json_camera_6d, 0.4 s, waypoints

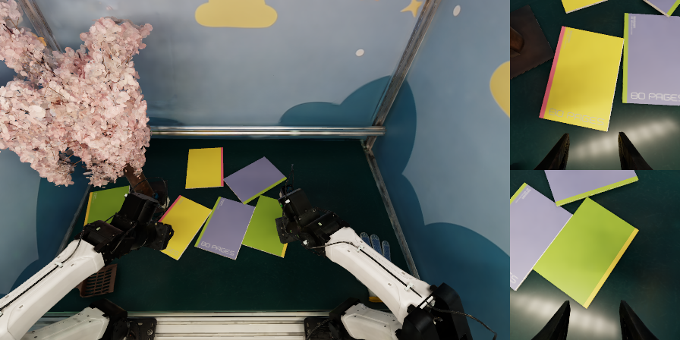R 100 164 823, -15 11 98, 96 -20 17, 49. L -273 182 813, 14 15 98, 96 20 -17, 48. Camera 885, 1 -63 -78
{"right": {"position": [0.100, 0.164, 0.823], "rotation": [-0.218, -0.973, 0.073, 0.964, -0.203, 0.174], "gripper": 0.049}, "left": {"position": [-0.273, 0.182, 0.813], "rotation": [0.220, -0.969, 0.111, 0.965, 0.199, -0.171], "gripper": 0.048}}

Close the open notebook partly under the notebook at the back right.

{"right": {"position": [0.099, 0.162, 0.824], "rotation": [-0.214, -0.975, 0.064, 0.964, -0.200, 0.175], "gripper": 0.050}, "left": {"position": [-0.274, 0.176, 0.812], "rotation": [0.217, -0.972, 0.089, 0.967, 0.202, -0.154], "gripper": 0.049}}
